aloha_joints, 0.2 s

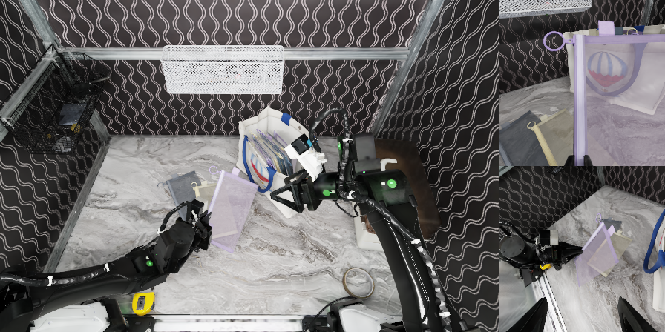R joints 11 69 87 -66 -46 -16, 237 -135 352, 31 80 -52, 78 -52 -35, 69. L joints -56 69 28 17 -31 -8, 271 65 163, 87 -35 -34, -40 -91 -9, 10. Camera -129 -55 885, 63 0 -78, 0 -100 0
[-0.971, 1.197, 0.491, 0.301, -0.539, -0.133, 0.10, 0.200, 1.208, 1.523, -1.161, -0.807, -0.272, 0.74]

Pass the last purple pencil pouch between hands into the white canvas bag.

[-1.008, 1.118, 0.446, 0.483, -0.468, 0.010, 0.00, 0.204, 1.207, 1.502, -1.197, -0.847, -0.250, 0.75]
